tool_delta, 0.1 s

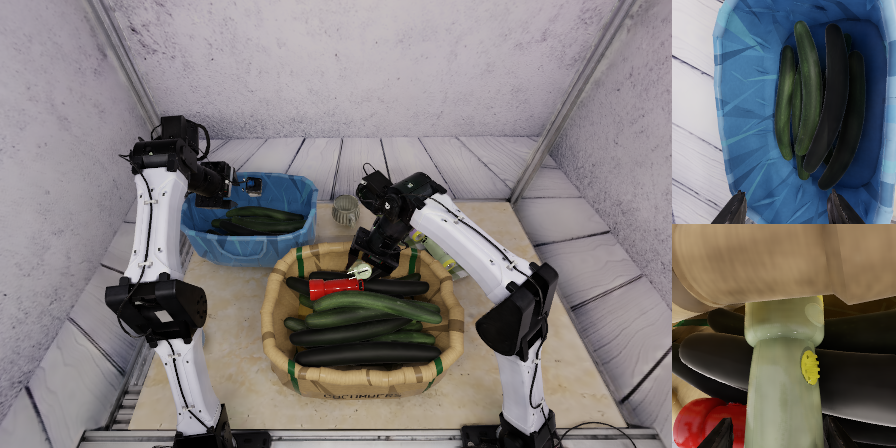R 51 592 383, -40 91 -10, 88 35 -31, 47. L -254 510 551, 24 81 53, -7 56 -83, 43. Camera 803, 0 75 66, 100 1 0

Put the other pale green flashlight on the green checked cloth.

R502501499499502500501 L500500500500500500499
